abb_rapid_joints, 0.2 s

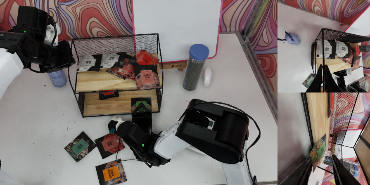R joints 60 115 42 34 57 -57, 317 -36 34, 94 -5 -33, 33 -1 94, 45. L joints -13 91 91 -54 12 -21, 394 182 241, 51 -32 -80, 0 -93 37, 4. Camera -120 -1 790, 57 -3 -82, -6 -100 -1
T_ROB_R: MoveAbsJ [60.2,115.3,42.3,34.4,57.0,-57.1], vmax, fine, tool0;
T_ROB_R: g_MoveTo 45.2;
T_ROB_L: MoveAbsJ [-12.7,90.9,90.9,-54.1,11.8,-21.3], vmax, fine, tool0;
T_ROB_L: g_MoveTo 3.5;

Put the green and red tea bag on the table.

T_ROB_R: g_MoveTo 1.4;
T_ROB_L: MoveAbsJ [-12.7,91.5,91.2,-55.2,11.8,-20.9], vmax, fine, tool0;
T_ROB_L: g_MoveTo 0.0;
